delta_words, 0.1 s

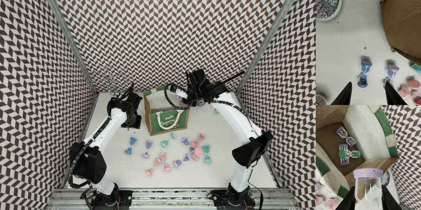R 135 597 539, -29 78 56, 29 -48 83, 35. L -147 717 440, -2 97 24, 100 4 -8, 52. Camera 883, -1 77 63, 100 1 0

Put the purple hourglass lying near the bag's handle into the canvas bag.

R left 21 up 7 away 19 tipaway 5 ccw 9 tipright 6 close 17 L left 13 down 60 near 31 tipnear 11 cw 9 open 6
